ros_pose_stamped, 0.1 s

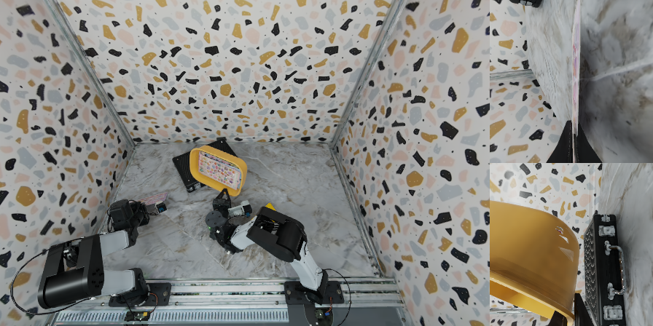R 343 17 133, 99 -10 -3, -3 -1 -100, 6. L 327 380 52, 82 15 -55, -52 -21 -83, 4. Camera -123 -52 880, 64 -1 -77, -1 -100 1
right_pose: {position: {x: 0.3430, y: 0.0171, z: 0.1326}, orientation: {x: -0.486, y: 0.527, z: -0.519, w: 0.465}}
right_gripper: {position: 0.0059}
left_pose: {position: {x: 0.3270, y: 0.3800, z: 0.0518}, orientation: {x: -0.707, y: 0.525, z: -0.325, w: 0.345}}
left_gripper: {position: 0.0042}

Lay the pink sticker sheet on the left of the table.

right_pose: {position: {x: 0.3430, y: 0.0172, z: 0.1326}, orientation: {x: -0.485, y: 0.527, z: -0.519, w: 0.466}}
right_gripper: {position: 0.0000}
left_pose: {position: {x: 0.3474, y: 0.3799, z: 0.0629}, orientation: {x: -0.626, y: 0.553, z: -0.365, w: 0.411}}
left_gripper: {position: 0.0000}
